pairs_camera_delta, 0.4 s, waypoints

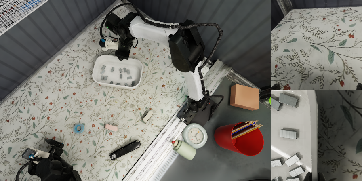R -78 -172 776, -25 37 89, 16 -89 42, 5. L -423 266 648, -84 -25 48, 45 -80 39, 96. Camera 760, 0 -27 -96

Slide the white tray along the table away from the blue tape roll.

R: position x=+63 y=-50 z=+10 rotation rx=+2.2 ry=+4.1 rz=+3.2 grip=-5 | L: position x=+0 y=+0 z=+0
